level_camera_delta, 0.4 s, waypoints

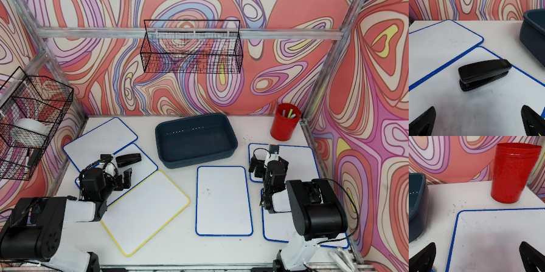R 251 793 557, 10 29 95, 99 2 -11, 97. L -352 820 512, 2 46 89, 100 -1 -2, 98. Camera 883, 0 76 65, 100 0 0

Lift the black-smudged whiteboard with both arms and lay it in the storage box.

R490501488477495502495 L529513504488502490485
